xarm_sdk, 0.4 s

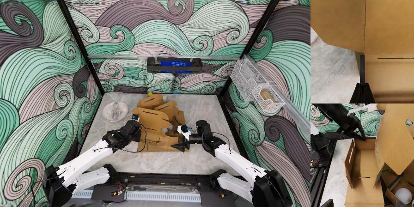R 202 -61 172, 15 91 -39, 98 -18 -3, 92. L 241 170 171, 66 -13 -74, -20 -98 0, 6. Camera -139 30 882, 65 4 -76, 5 -100 -1
right.set_servo_cartesian([202.5, -61.4, 172.1, -175.1, -66.8, 75.1])
right.set_gripper_position(843)
left.set_servo_cartesian([241.3, 170.0, 170.6, 180.0, -42.1, -11.3])
left.set_gripper_position(51)

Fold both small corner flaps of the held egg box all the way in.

right.set_servo_cartesian([209.3, -60.7, 173.4, -178.2, -67.5, 77.0])
right.set_gripper_position(850)
left.set_servo_cartesian([240.9, 169.6, 170.7, 180.6, -42.3, -11.6])
left.set_gripper_position(13)
